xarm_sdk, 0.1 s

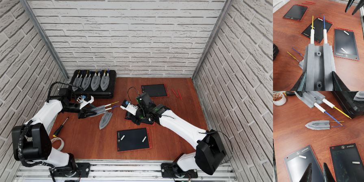R 254 -17 192, 25 66 -71, 93 -36 -1, 17. L 298 202 178, 20 -80 -57, -95 -30 8, 42. Camera -134 -58 910, 63 0 -78, 0 -100 1
right.set_servo_cartesian([253.7, -17.1, 192.1, -179.4, -44.8, 68.4])
right.set_gripper_position(159)
left.set_servo_cartesian([297.8, 201.8, 177.9, 172.1, -54.8, -66.3])
left.set_gripper_position(381)

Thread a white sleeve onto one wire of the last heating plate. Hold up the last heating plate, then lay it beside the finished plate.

right.set_servo_cartesian([268.1, -38.1, 188.4, -181.3, -45.3, 61.9])
right.set_gripper_position(157)
left.set_servo_cartesian([341.7, 224.8, 189.8, 176.6, -52.9, -59.3])
left.set_gripper_position(0)
